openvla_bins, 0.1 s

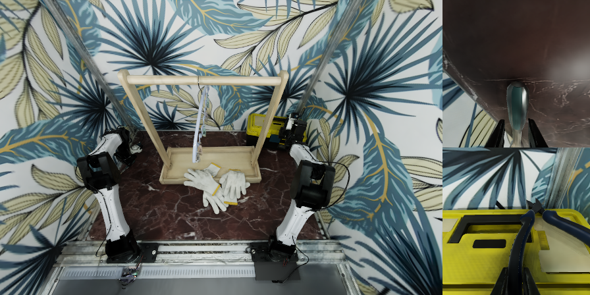R 379 -112 863, 15 -47 87, 98 15 -9, 15. L -566 100 888, -28 66 70, 88 47 -10, 24. Camera 796, 2 -62 -78

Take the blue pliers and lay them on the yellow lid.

128 127 127 130 128 128 91 128 128 128 128 128 128 0
